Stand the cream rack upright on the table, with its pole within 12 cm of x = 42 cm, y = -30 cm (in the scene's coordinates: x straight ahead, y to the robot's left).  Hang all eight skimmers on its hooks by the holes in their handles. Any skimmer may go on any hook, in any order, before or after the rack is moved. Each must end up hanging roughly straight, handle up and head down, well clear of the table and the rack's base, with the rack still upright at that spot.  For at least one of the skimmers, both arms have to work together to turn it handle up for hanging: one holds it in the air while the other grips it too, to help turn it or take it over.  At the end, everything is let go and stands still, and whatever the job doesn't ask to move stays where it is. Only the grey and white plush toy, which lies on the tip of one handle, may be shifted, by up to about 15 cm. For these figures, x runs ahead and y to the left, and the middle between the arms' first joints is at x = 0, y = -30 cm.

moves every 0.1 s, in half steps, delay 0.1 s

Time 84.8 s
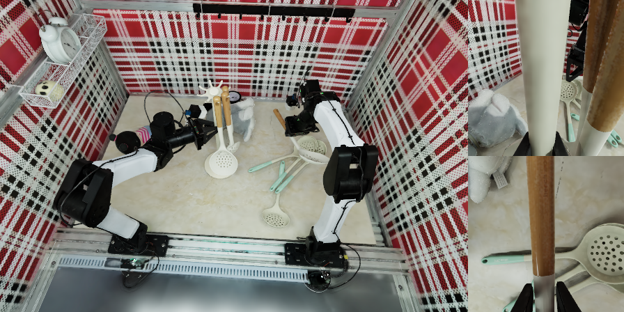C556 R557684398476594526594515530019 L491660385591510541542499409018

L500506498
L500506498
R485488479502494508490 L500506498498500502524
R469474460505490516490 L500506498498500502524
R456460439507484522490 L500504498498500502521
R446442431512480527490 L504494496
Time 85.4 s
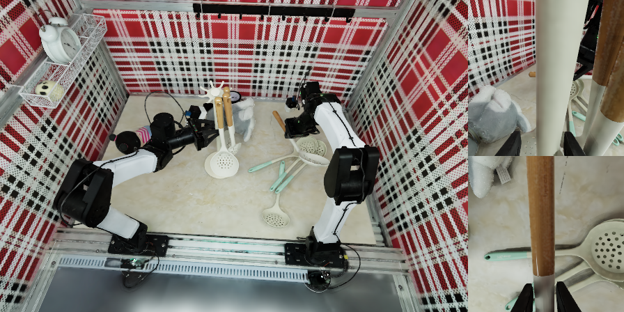C556 R554682392471592526592520533019 L491663386589513543544497410041

R444440433514480529490 L506486494504504498500
R444446431514478529490 L501486492504504498500
R444450431514478529490 L495486490504504498500
R444450431516478531490 L491486491504504498500
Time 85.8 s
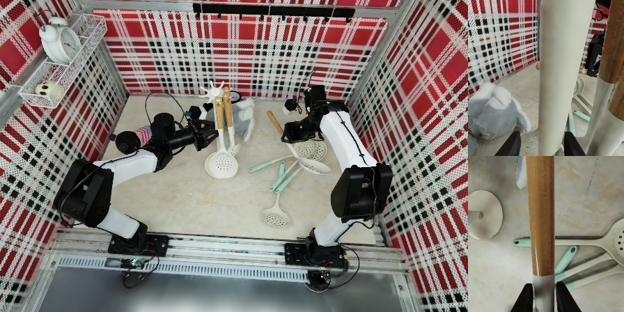C556 R548673381458586529586529542019 L490663386589513543544497410041

R442444436518478533490 L481486485504504498500
R440438438520480533490 L475488478504504498500
R442438443520480533490 L474490474504506500500
R440436446518480535490 L472490472504506500500
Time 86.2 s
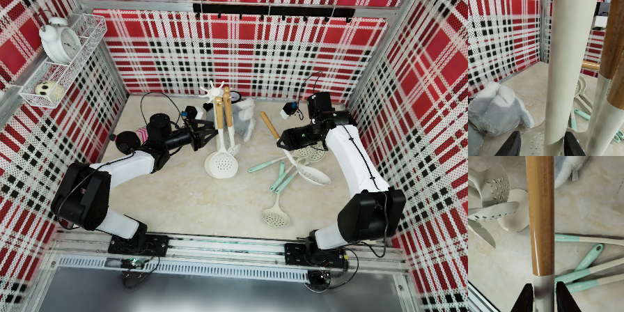C556 R542666371446578532579534551019 L486662385589512545545498411041

R442434445516480537490 L468492470502508500500
R445436449514482535490 L466496468502508500500
R444436445512482537490 L467492458500508498500
R446434443512480537490 L469486448500508494500
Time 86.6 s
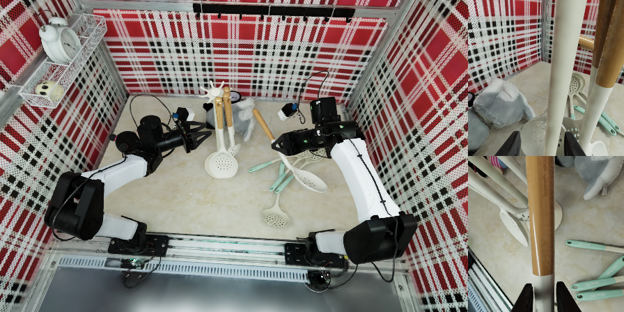C556 R535657363433566533569540560019 L480661382588512545546497411041

R448436445510480535490 L470482444498508492500
R452432441510478535490 L502470442493508484500
R454432437508476536490 L536462442487508477500
R458436435508476536490 L557460444482508473500
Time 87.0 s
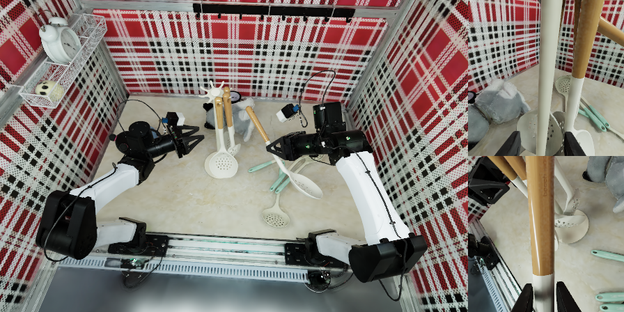C556 R529647354421554531558546567019 L478658374590508543544493410041

R460436430506476536490 L559452448482504471514
R461436428506474536490 L547444457482500467514
R468440434506474532490 L538444466484496467508
R472444436506474530490 L534440460482498463500
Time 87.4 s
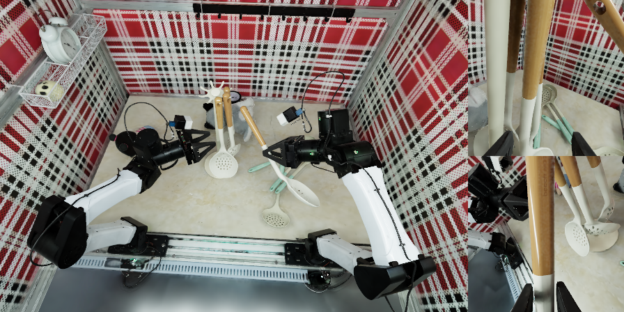C556 R524637343411539523542551575019 L489652364592499539537477410054

R476450437504474528490 L533436454477498459500
R481464453501480520490 L522446465484498467500
R486476473501486514490 L516442463484500465500
R489488489501490510490 L514442461482500463500
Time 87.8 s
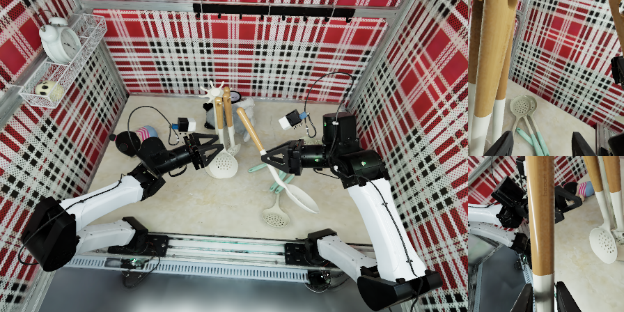C556 R523633336407532518533553578019 L493646358592491538533465412054

R492492497500494508490 L515440449475504457500
R492494499500494506490 L514434441475508455500
R492494497500494506490 L505434448473506454500
R494494496502494504490 L499438456475506457500
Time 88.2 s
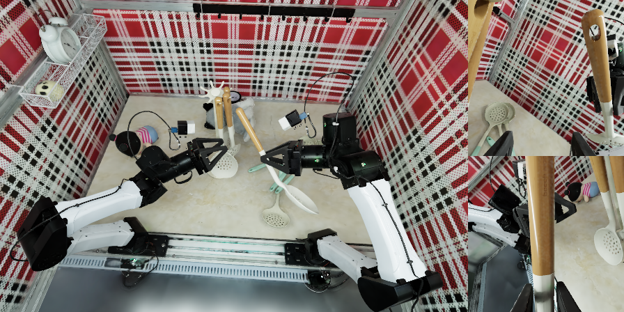C556 R522632336406530516530554579019 L498638348591478535519448417054

R496496498 L494452468480504465500
L490458475482504469500
L491464477482504473500
L492468474484506475500
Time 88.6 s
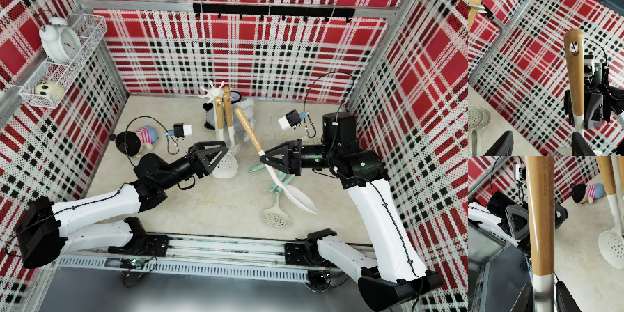C556 R522632335405529515528554579019 L498634344589471536511439422054

L493470476489504479500
L493476482491504483500
L495478482491504483500
L493478480493504482500
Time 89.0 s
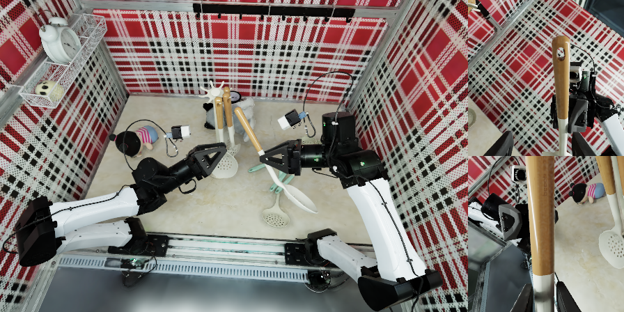C556 R521632336405529514528554579019 L497631342587466536505434425054

L495476478493506482500
L493478480493506484500
L493480486495504488500
L493484488499504490500
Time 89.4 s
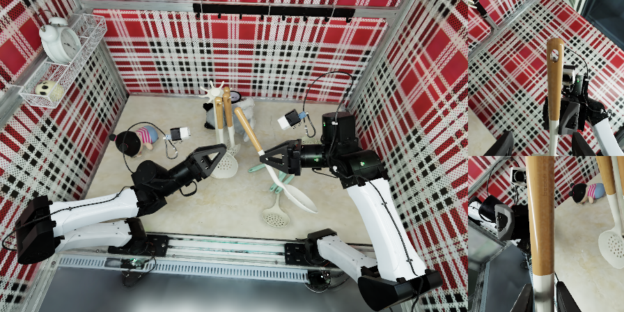C556 R521632336405529514528554579019 L497630340586463536501430428054

L495488490500502492500
L497488490502502494500
L497490490
L498492492
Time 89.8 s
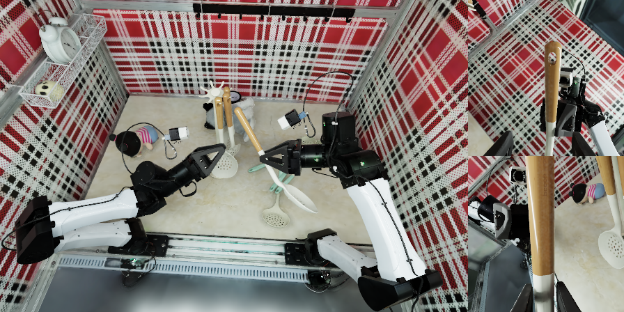C556 R521632336405529514528553580019 L497629340585462537500430428054

L498492492
L498494494
L500496496
hold
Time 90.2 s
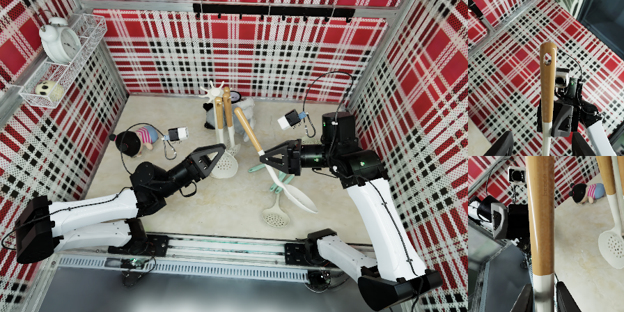C556 R521632336405529514528554580019 L497628339585460536498431428054

hold
hold
hold
L525490510502504500496
L550476523504506498500
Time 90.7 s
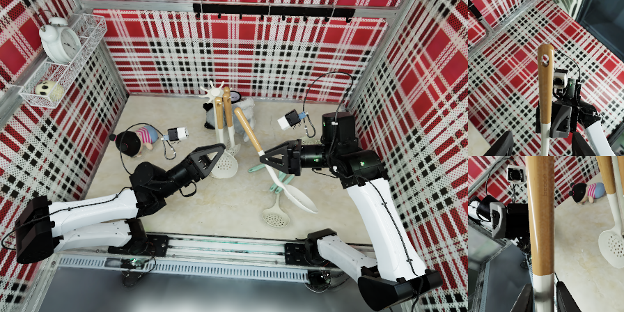C556 R522632336405529514528554579019 L497628339584460536498431428054

L554468525506506498500
L557456520508508496500
L543448511509508491500
L541440509511508489500
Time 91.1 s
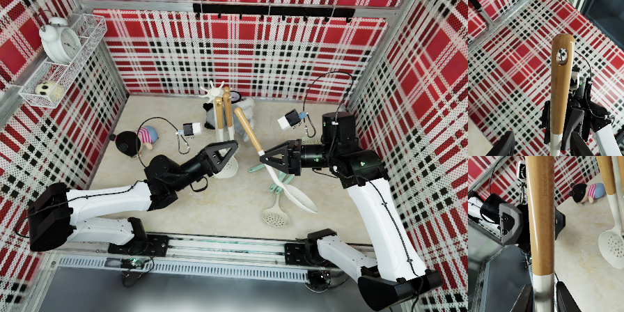C556 R522632336405529514528554580019 L507627343586462533497431428051

L528456506508506494500
L526466504506504496500
L522468505506504496500
L527470508506502498500
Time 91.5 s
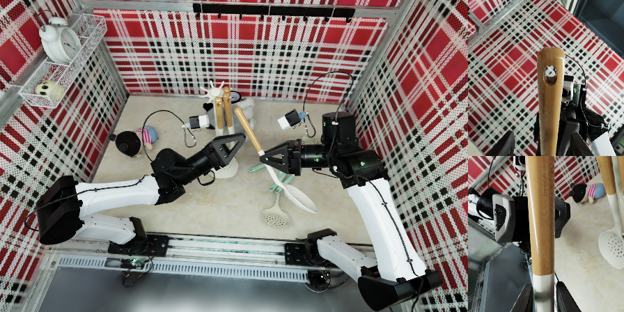C556 R522632336405529514528554580019 L511622345586459531494432427051

L525474508
L518478505
L518478503
L520480505
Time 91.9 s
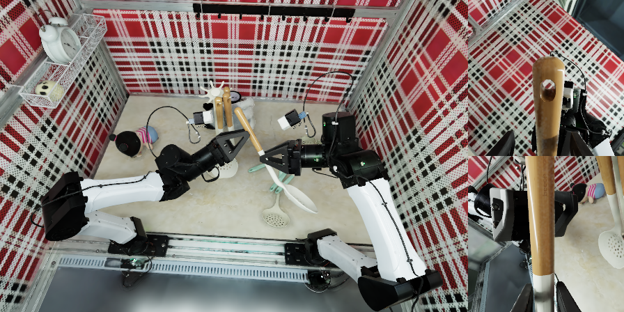C556 R522632336405529514528554580019 L513621346585458531494433426051

L524480504
L524484506
L518488505
L514492505
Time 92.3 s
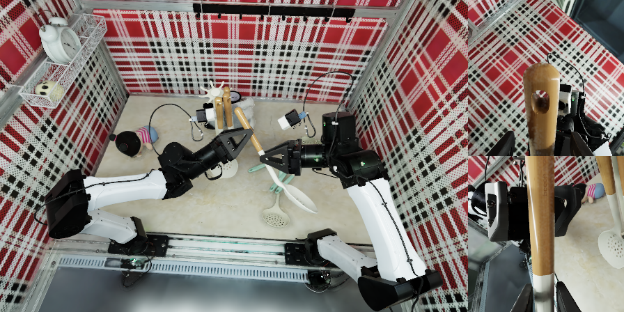C556 R522632336405529514529554579019 L515619347585457530492433426051

L510494503
L510494503
L510494503
L510494503
L510496503
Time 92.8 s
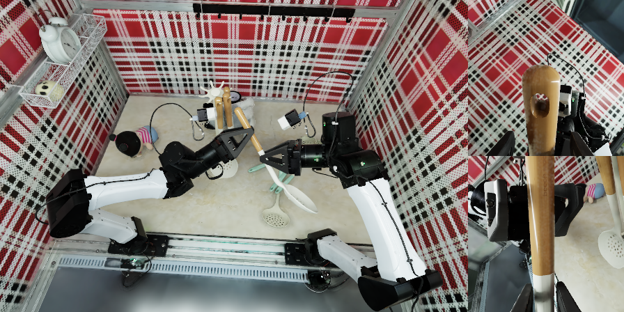C556 R522632336405529514529554579019 L515618347585457530492433426051

L506498502
L504502500
hold
hold
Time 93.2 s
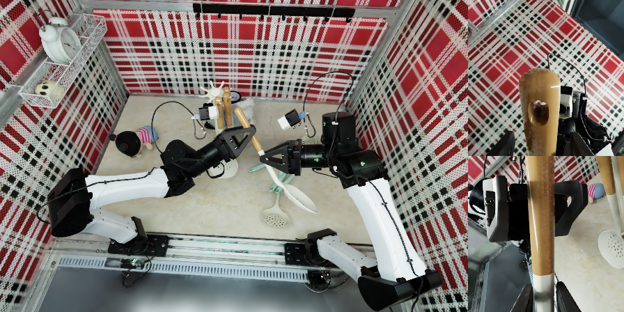C556 R522632336405529514529554579019 L516618347586458530493434425051

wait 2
L494502500
L486504501
L486504501
L488504499
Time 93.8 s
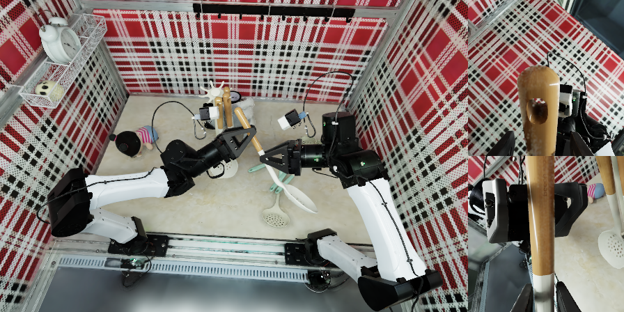C556 R522632336405529514529554579019 L516618347586458529493434425051

L488504499
L488504499
L488502501498500498460
L492500500500500498460
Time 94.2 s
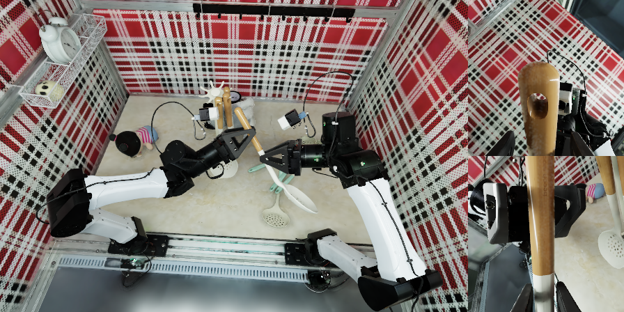C556 R522632336405529514529554579019 L516619346586458529493434425033

L494498500500500496467
L496498500500500498481
L496498500500500498481
L498498500500500498481
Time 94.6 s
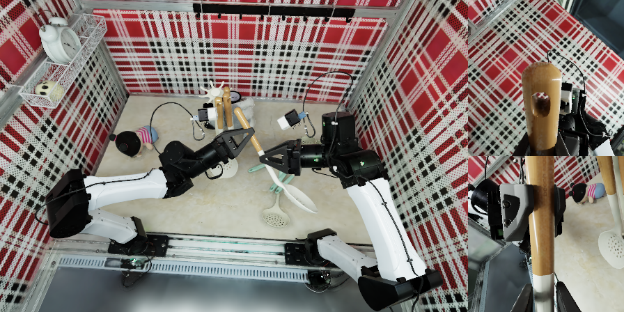C556 R521632336405529514528553580019 L515619346586458529493434425020

R500500502498502500522
R500500500498502500522
R500500500500500500519
L500492498
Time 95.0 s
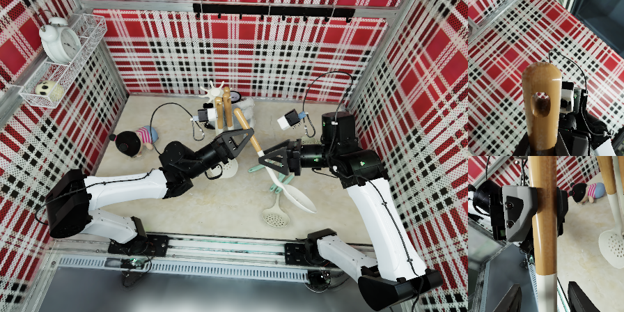C556 R521632336405529514528554579040 L515620347586458529493434425020

L500490498
L500492498
R518500501500502498500 L500492498
R534498500500502496500 L500494498
R551482489494506492500 L478506493500498500490
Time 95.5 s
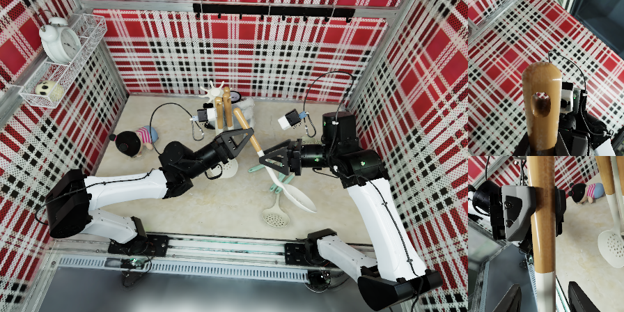C556 R525630337407530519533552579040 L515619347586458529493434425020

R554470471486504493500 L457518487500496504490
R543464451475510490500 L443532494501488516490
R530470440465516488500 L444540505502482528490
R524492460457522489500 L465542522501476542490
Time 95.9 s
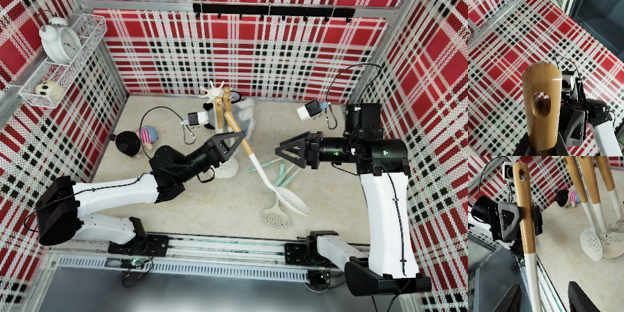C556 R532622335410535525541552575040 L506619344585458531496435424020

R527508486455532485500 L486552533499474552490
R532528524451538485500 L502560536498472558490
R537540550449544485500 L502554538498470560490
R540548570451546485500 L492542531498468558490
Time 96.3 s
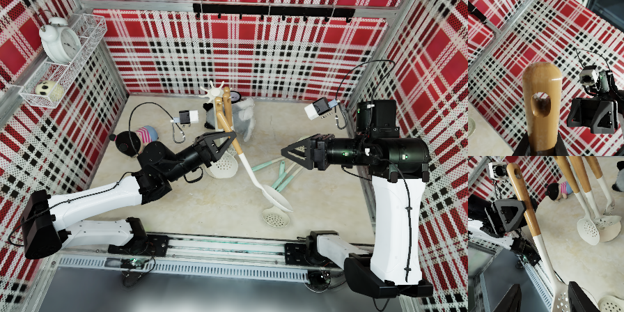C556 R536621336418547533557559557040 L504623348588479542520437425020

R545550577453546485500 L484534525500468556490
R549548577459546485500 L477532519500468556490
R553546577463546486500 L475534514500468556490
R541538554471534490500 L481536511499474546490
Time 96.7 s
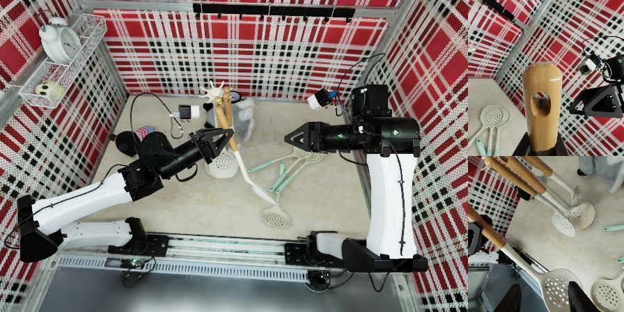C556 R542627348428558538570564533040 L501623349585495552540443428020

R541536552475532490500 L475536510501474544490
R544538557475534490500 L471532510501472544490
R539536552479530491500 L472522506502476538490
R546542557477532491500 L464512506504476538490
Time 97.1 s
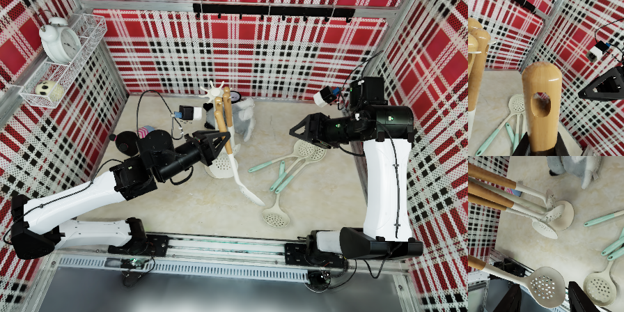C556 R548632357439567542577562513040 L499626349579510561558452434020

R550544561477534489500 L458514509504474540490
R546540555479530491500 L462516506504476538490
R548546559477532491500 L458518507504476540490
R552550557477534489500 L452522509505474544490
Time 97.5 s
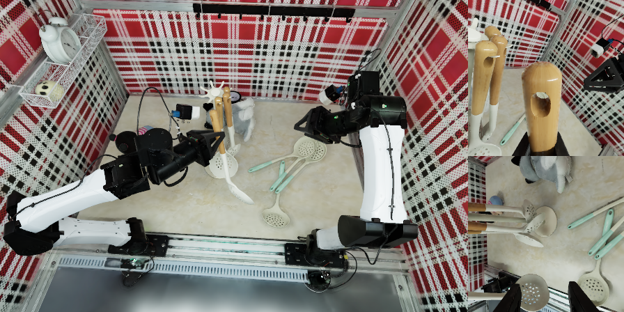C556 R554638365448574543580559495040 L494626349570520568570462439020

R545542549479530491500 L456522509504478540490
R547550551477532489500 L453522511505476544490
R549556553475534490500 L449526511505474548490
R541546542479528491500 L457524511503478542490
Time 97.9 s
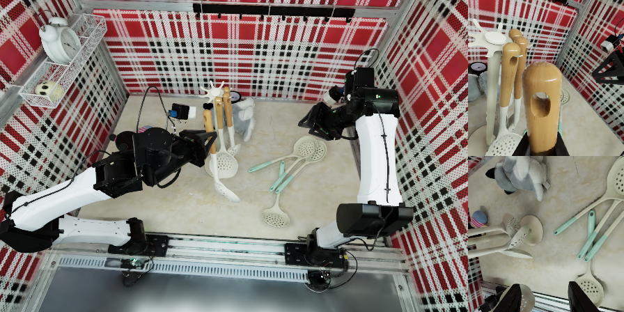C556 R559644372456580542581555480040 L489626349561527574579472445020

R539554542475532492500 L451524519505478546490
R537560542473534490500 L444526532505474550490
R535572546469540488500 L449524549505476550490
R531582548465542486500 L456524565505478546490
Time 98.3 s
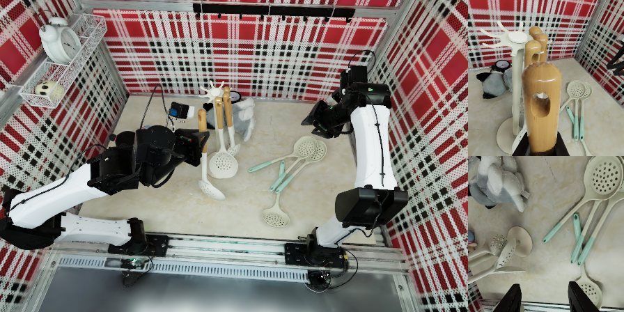C556 R564652379466586538579548461040 L484627352549535580587486452020

R523586545465544484500 L470522566504484536490
R514586539467544482500 L485520555504494528490
R508586534469546480500 L498514530501502518490
R502588530469546478500 L503504514503504512490
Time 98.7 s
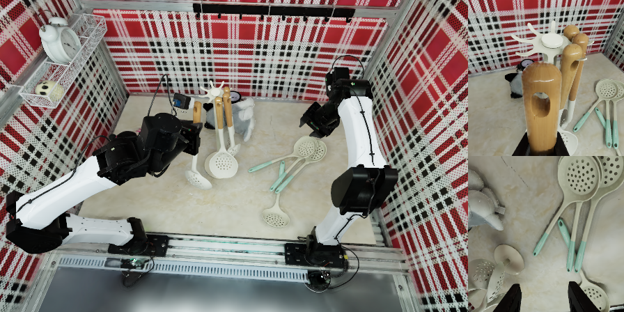C556 R565665386481594528571533438040 L479630362538540584591498460020

R494592524470548476500 L508500503502506508490
R487596519470548472500 L506500502502504508490
R479596511474546470500 L504500502502502506490
R476594503476546467500 L502502504500500506490
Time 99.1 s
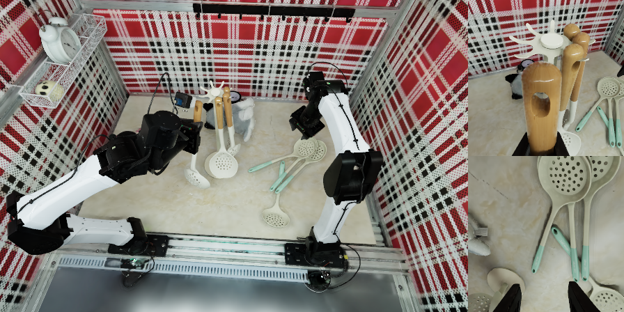C556 R561676390494598520562519424040 L480630362539540583591500458020

R486576497480538471500 L502502504
R489568491484534471500
R495560486486530473500
R493558484488526473500
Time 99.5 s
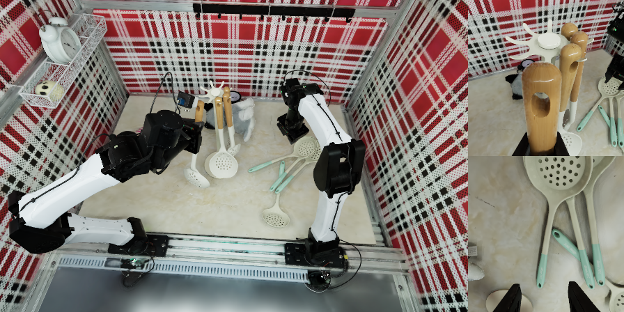C556 R555685392507598516551510414040 L480630362538540583591501458020

R495556482486520475500
R501550482487516479500
R505544480489514481500 L496502500
R507540480489512481500 L496502500
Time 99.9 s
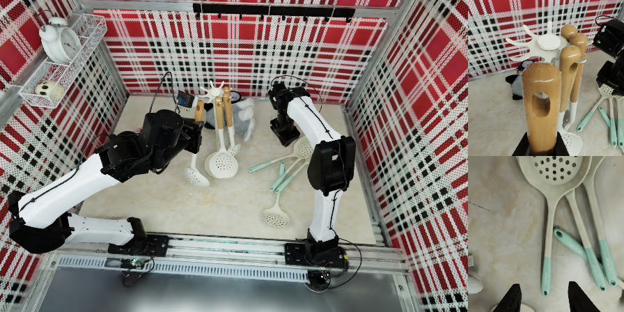C556 R552688392513598515545507411040 L480630362538540583591501458020

R505540478489510481500
R503540478487508481500
R505540478487508481500
R507540478487508481500
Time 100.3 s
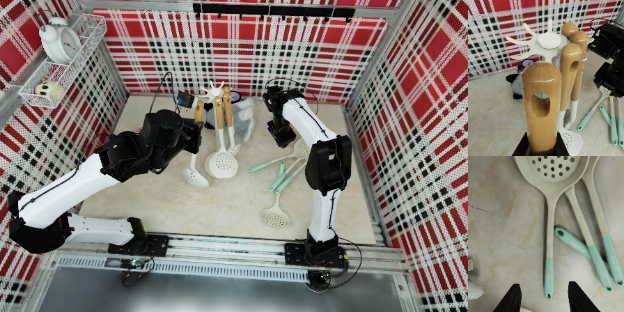C556 R550690392516598515543507410040 L480630362538541583591502458020

R511534479487506483500
R515530479487504485500
R519528479487502487500
R519526479487502487500
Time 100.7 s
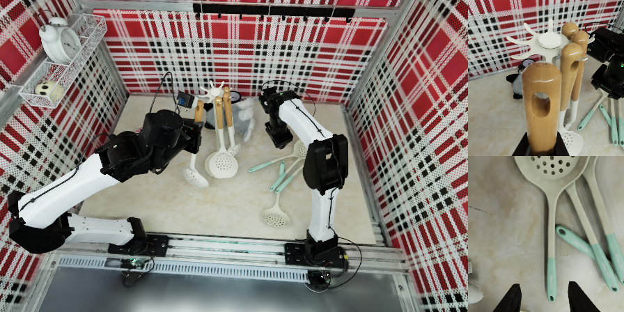C556 R549691392518597515541507409040 L480630362538541583591502458020

R519526479487502487500
R519524477487502487500
R517522479487500489500
R511516483489500491500
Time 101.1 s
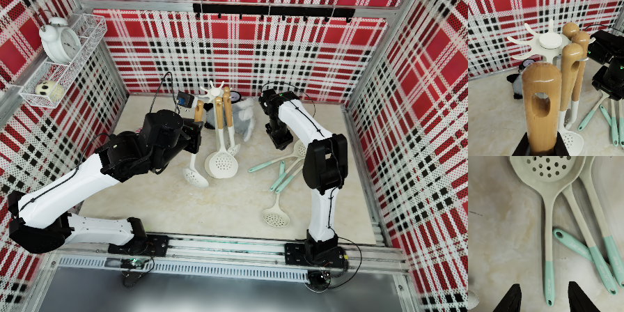C556 R551694390522597512540502409040 L480630362538541583591502458020

R505506488494500494500
R502500494
R500498496
hold
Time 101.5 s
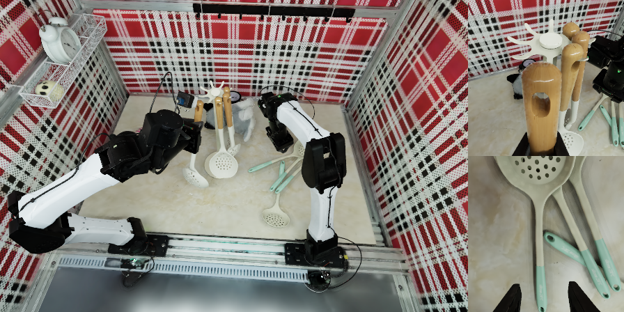C556 R551695389524597509540499409040 L480630362538541583591502458020

hold
hold
R496528502498500506491 L504504504
R492558506497500510491 L508508507500500502490
R491570509497500512494 L511508509498500504490
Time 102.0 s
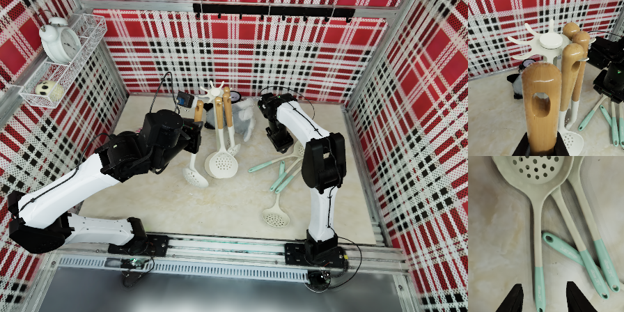C556 R552698388524597508540497409032 L480630363537541583591502458020

R485578517499500514500 L513506511
R483578521501500516500 L513500513500498502490
R487572521503500516500 L509496511
R489562521503498514500 L509496511
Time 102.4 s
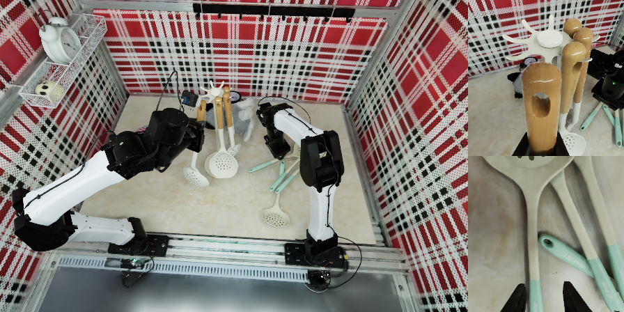C556 R550710388522597504540495409031 L482632365536543583591503459020

R491550521505498514500 L507498514500498500490
R491542521505498512500 L509498511
R493532516505498512500 L511498509
R495528514503500510500 L508500507500500500490
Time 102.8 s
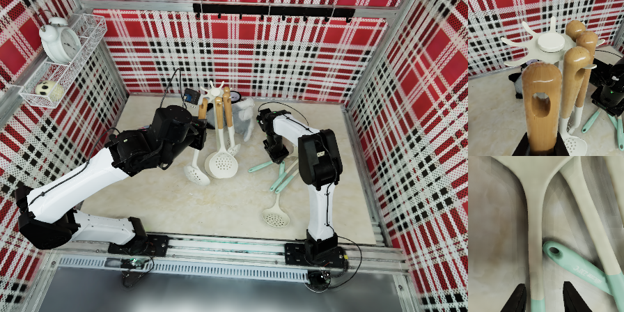C556 R550716389520598506541497409031 L482632367534543583592504461020

R497526512503500510500 L508498507
R497526512500500508500 L509498509
R499526508500500508500 L509498509500500500490
R499520508500498508500 L511500511
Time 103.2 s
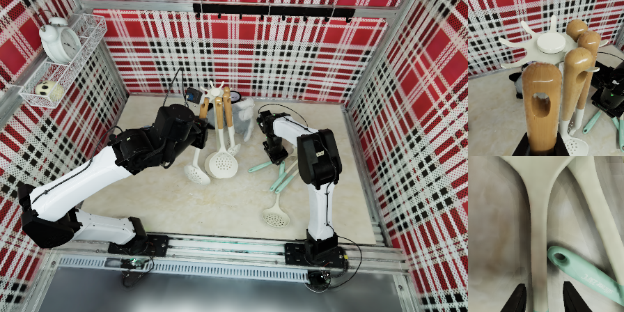C556 R550719389519598506540498409031 L483633368532544584592505462020

R499514508500498508500 L513500513500500500490
R497508508500498508500 L511502509
R497506508500500508500 L510498505
R497506508500500508500 L508496501
